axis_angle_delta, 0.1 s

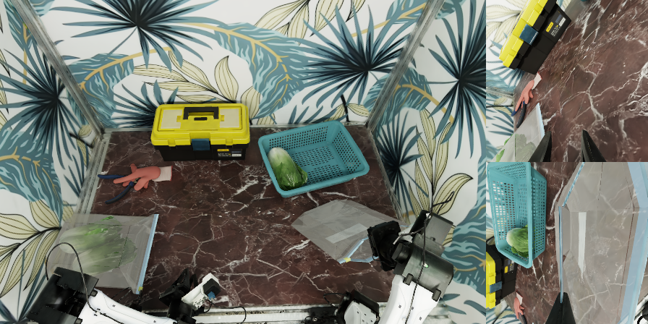R 164 -343 257, 59 3 -81, -77 -29 -57, 1. L 106 136 146, 91 -11 -40, -38 -60 -70, 27. Camera -97 2 996, 56 -2 -83, -3 -100 1

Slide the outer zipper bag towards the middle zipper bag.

right position: 0.1 1.7 2.3; rotation: 0.01 0.39 -0.92 5.2; gripper: 0.0
left position: 0.0 0.0 0.0; rotation: 0.17 -0.94 -0.30 0.1; gripper: 2.8
